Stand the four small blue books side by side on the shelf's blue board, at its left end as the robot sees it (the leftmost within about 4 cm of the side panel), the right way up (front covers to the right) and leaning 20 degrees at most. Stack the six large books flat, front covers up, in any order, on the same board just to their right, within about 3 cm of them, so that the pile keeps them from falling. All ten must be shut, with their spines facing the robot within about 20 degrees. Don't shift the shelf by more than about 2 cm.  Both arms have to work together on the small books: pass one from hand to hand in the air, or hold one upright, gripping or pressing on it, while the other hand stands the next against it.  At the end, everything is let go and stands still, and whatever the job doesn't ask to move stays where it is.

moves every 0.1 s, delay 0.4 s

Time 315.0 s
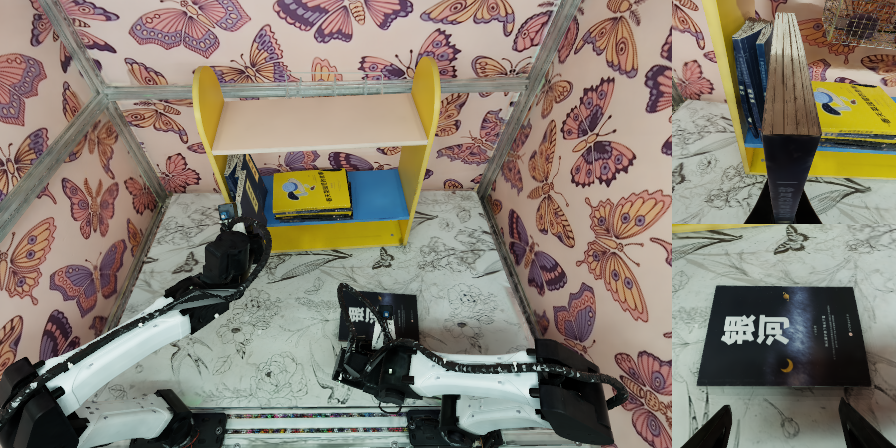C551 R532701327508573568600497491076 L448653374499525597600495502010

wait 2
L503500515500502500491
L506500529500504500491
L505500542500504500491
L507496546501503499491
L507489546503503498491
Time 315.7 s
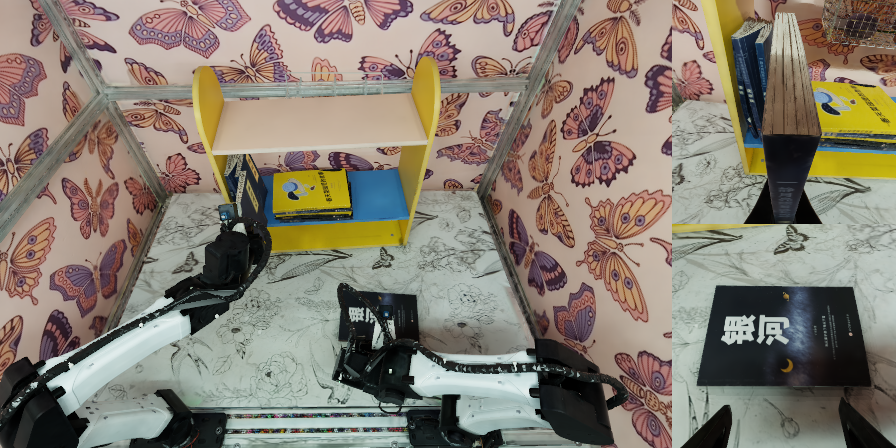C551 R532701327508573568600497491076 L448654374499525597600495502010

L506486546505503498491
L505487547504502498491
L504488547504502498491
L503488548504501498491
L501487547505500498491
